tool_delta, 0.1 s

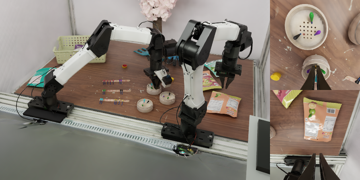R 370 688 1058, 1 100 4, 95 1 -30, 11. L 98 787 1205, 4 100 -8, -89 -1 -45, 5. Camera 828, 0 56 83, 100 0 0

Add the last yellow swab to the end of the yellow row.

R500500500500500500499 L501500499498508500498
